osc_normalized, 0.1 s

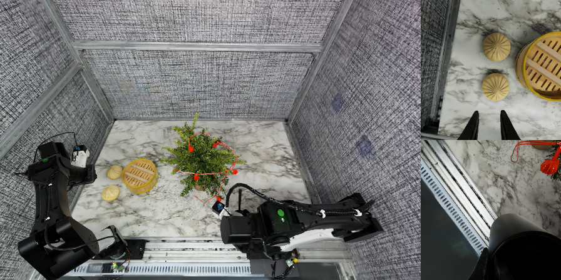R 21 -135 194, 19 29 -94, 81 -59 -2, 7. L 230 428 177, 39 7 -92, 19 -98 1, 25. Camera -138 -51 860, 64 -1 -77, -1 -100 1

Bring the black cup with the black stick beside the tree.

[-0.035, 0.046, -0.008, -0.003, 0.001, 0.025, 1.00, 0.000, 0.000, 0.000, 0.000, 0.000, 0.000, 0.45]
